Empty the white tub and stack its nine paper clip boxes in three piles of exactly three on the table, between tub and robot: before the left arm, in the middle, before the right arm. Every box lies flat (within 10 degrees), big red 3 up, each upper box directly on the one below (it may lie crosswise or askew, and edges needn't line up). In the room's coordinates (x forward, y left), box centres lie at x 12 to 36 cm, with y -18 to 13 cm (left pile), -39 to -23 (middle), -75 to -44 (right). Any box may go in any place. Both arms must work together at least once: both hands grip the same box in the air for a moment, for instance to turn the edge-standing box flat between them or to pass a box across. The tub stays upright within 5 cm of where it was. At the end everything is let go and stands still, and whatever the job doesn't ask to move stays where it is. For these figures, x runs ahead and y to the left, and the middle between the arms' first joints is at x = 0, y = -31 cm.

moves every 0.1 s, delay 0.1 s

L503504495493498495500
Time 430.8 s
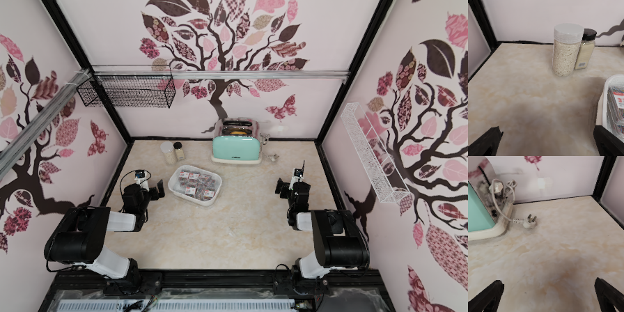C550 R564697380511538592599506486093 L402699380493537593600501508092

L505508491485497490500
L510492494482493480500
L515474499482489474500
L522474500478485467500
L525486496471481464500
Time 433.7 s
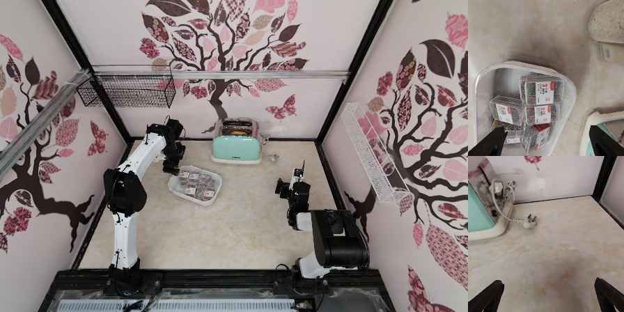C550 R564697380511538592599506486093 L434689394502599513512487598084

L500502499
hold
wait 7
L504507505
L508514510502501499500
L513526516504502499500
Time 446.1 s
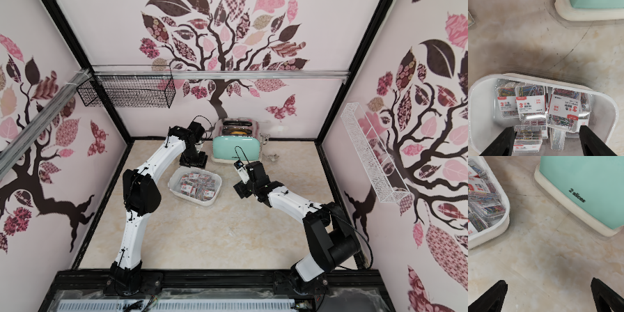C550 R510693377471570565580481557086 L455691395505599516598498482064

hold
hold
R512503489495503498500 L499499500503502500500
R524506478490506495500 L498498500505503500500
R545502459484510492500 L493493492508505501500
R563496444480513491500 L491479488512506501500
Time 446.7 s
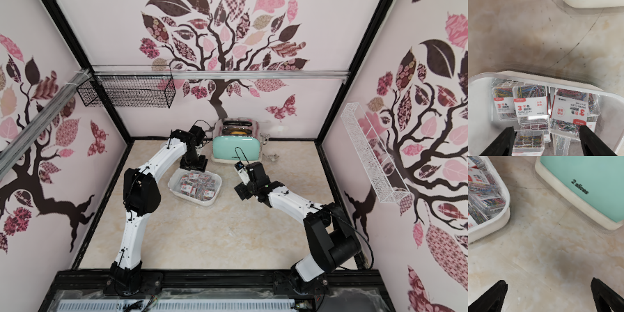C550 R512694374473575561581483556086 L454698393503599513598500480064

R577489435478517491506 L488469482515507501500
R581489429476518491506 L488468481516507501500
R576493426474516492506 L489480481515507501500
R569494426473513494500 L490493484513507501500
R550490450483510496500 L492507489511506501500
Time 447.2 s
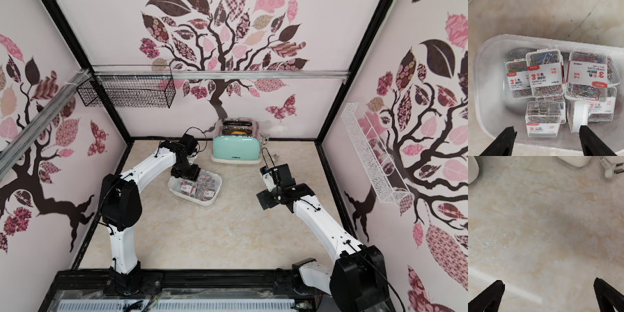C550 R539687354490587548591488540092 L446695381500598520596506473064

R533484474493507499500 L495516494510504500500
R515487488 L499517502509503499500
R506492493 L503515507508502497500
R502495494 L503508507506501497500
R501494496 L502508502503501499500
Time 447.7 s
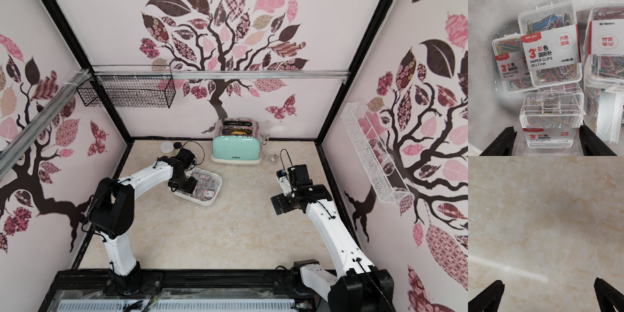C550 R550684346496592540594491531092 L442707375498597522595509469064

R501494496 L502503500
R501494497 L502499501
R501494498 L503497502
R501496499 L503496502
L503497502
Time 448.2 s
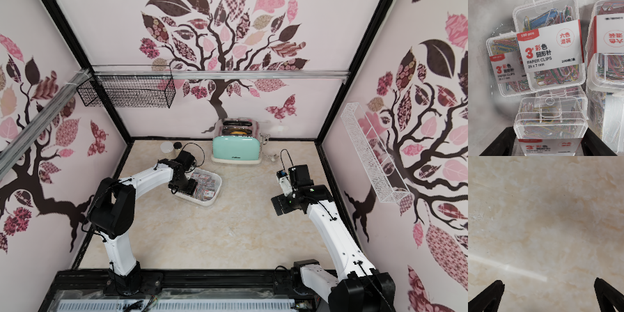C550 R550683345495592540594490533092 L442709375498597523595509469064

L503497501
L502497501
L502497501
L501497501501500499467
L501497501501500499467
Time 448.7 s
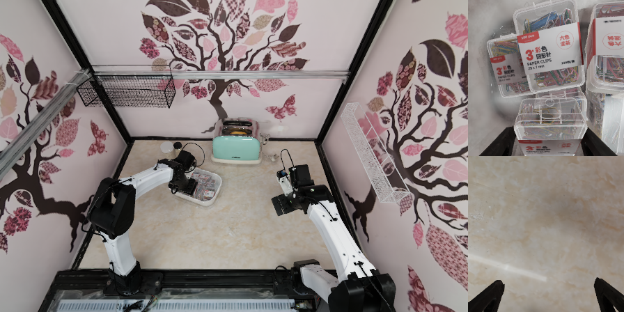C550 R550683345495592540594490533092 L442709375499597524595509469057

L500497501501499499481
L501497500501500499483
L501497500501500499483
L501497501501500499483
L501497501
L501497500
L499486493497500501490
L497475485494499502490
L498455486494499502490
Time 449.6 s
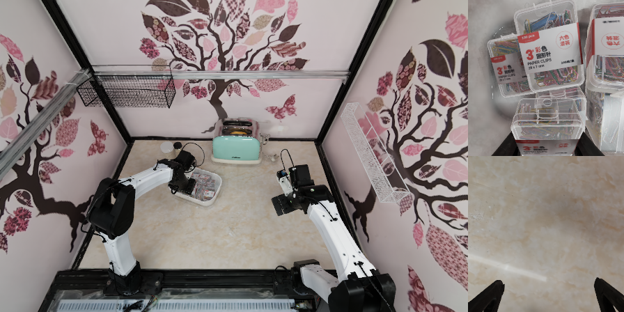C550 R550683345495592540594490533092 L442708375499597524595509469048

L499441487495499502490
L503449495499499500490
L505464501502499499490
L507485489497497498490
L511495479494495497490
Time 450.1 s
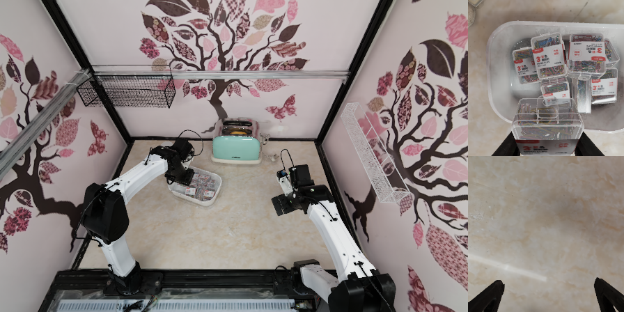C550 R550683345495592540594490533092 L443690375500597525595508469048

L522497457488491494490
L530497438485487491490
L537505419480483491490
L540512409477480492490
L542524407476479496490
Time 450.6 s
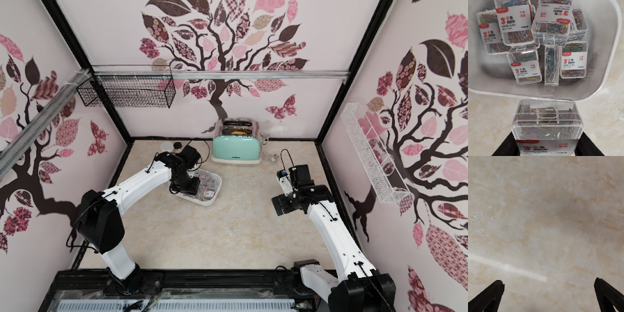C550 R550683345495592540594490533092 L453690357505599514597498477048

L541531408476478499490
L538537416478478502490
L536538425480478503490
L523532447486485505490
L510530463489492507490
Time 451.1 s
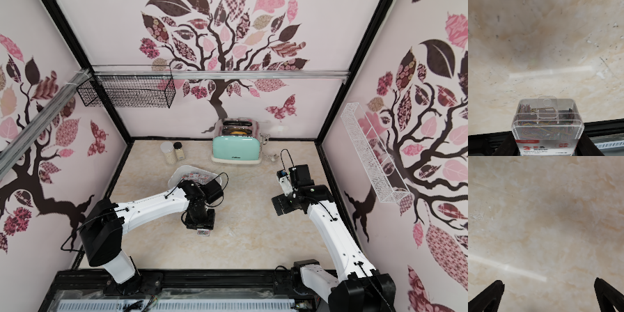C550 R550683345495591540594490533092 L469701323505599490600494494048

L501521481492496507490
L496514491494496506490
L496508495496497505490
L496507495496498504490
L495507495496498505490
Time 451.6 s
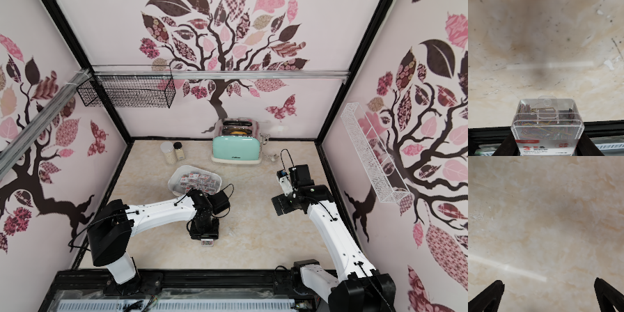C550 R550683345495591540594490533092 L472706317503599486600496497048

L495507495496498505490
L495506495496499504490
L496502496497499503490
L496500497
L498499498
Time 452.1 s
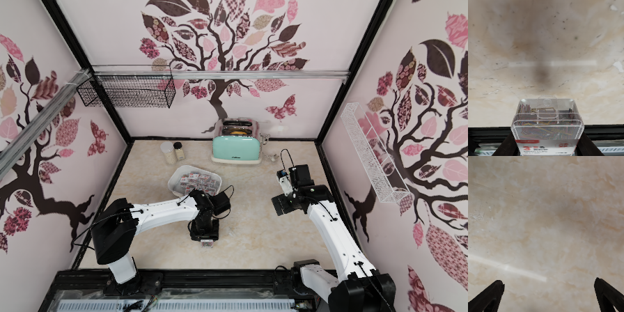C550 R550683345495591540594490533092 L471708316500599484600499499048

hold
hold
hold
L501499501
L502499501
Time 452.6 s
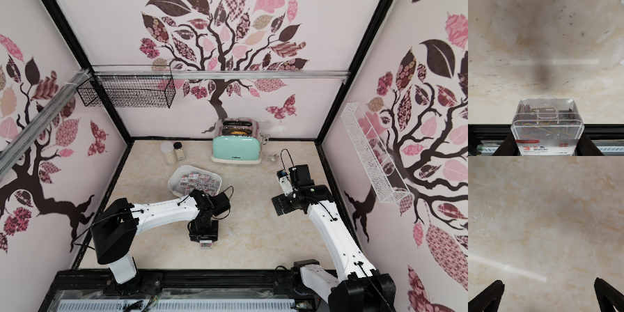C550 R550683345495591540594490533092 L470708315499598482600501499048

L502499501
L501499501
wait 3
L502502501
L503504502501500499490
L505512504502500498490
L506520505502500497490
L505528505502500497490
L503531503
